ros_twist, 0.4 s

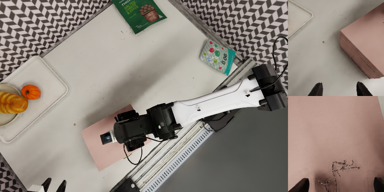R 186 84 134, 22 49 -85, 91 -41 0, 80. L 208 346 196, 50 -60 -62, -76 -64 0, 43. Camera 155 17 752, 13 -13 -98, -67 -74 1

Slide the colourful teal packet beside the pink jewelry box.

right_twist: {linear: {x: -0.002, y: -0.101, z: 0.042}, angular: {x: -0.05, y: 0.10, z: -0.23}}
right_gripper: {position: 0.080}
left_twist: {linear: {x: 0.000, y: 0.000, z: 0.000}, angular: {x: 0.00, y: 0.00, z: 0.00}}
left_gripper: {position: 0.044}
